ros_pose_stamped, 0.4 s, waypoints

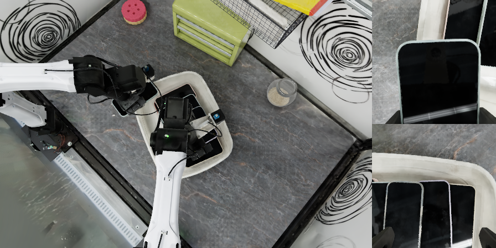R 331 -122 155, 48 -14 -87, -33 -94 -3, 94. L 277 124 131, 27 -3 -96, -16 -99 -1, 74. Camera 187 -200 902, 18 17 -97, 68 -73 0
right_pose: {position: {x: 0.3314, y: -0.1220, z: 0.1550}, orientation: {x: 0.952, y: -0.165, z: 0.255, w: 0.027}}
right_gripper: {position: 0.0940}
left_pose: {position: {x: 0.2767, y: 0.1241, z: 0.1315}, orientation: {x: 0.987, y: -0.079, z: 0.137, w: 0.004}}
left_gripper: {position: 0.0739}

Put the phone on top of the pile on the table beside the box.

right_pose: {position: {x: 0.3054, y: -0.0408, z: 0.1233}, orientation: {x: 0.969, y: -0.181, z: 0.164, w: 0.036}}
left_pose: {position: {x: 0.2513, y: 0.2269, z: 0.1418}, orientation: {x: 0.986, y: -0.017, z: 0.166, w: 0.005}}
left_gripper: {position: 0.0619}
